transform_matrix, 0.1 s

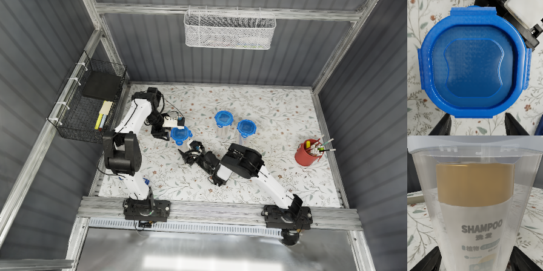R 304 163 40, 66 75 -3, 75 -66 0, 70. L 314 238 144, -2 -30 -96, -100 -2 3, 58. Camera -190 39 1001, 50 3 -86, 5 -100 -1
right matrix: 0.017 0.749 0.662 0.304 0.021 -0.662 0.749 0.163 1.000 0.001 -0.027 0.040; gripper: 0.070
left matrix: 0.023 -0.999 -0.022 0.314 -0.955 -0.016 -0.296 0.238 0.295 0.028 -0.955 0.144; gripper: 0.058

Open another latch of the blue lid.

right matrix: 0.017 0.749 0.662 0.304 0.020 -0.662 0.749 0.163 1.000 0.000 -0.026 0.040; gripper: 0.029
left matrix: 0.015 -1.000 -0.001 0.318 -0.953 -0.014 -0.304 0.233 0.304 0.005 -0.953 0.145
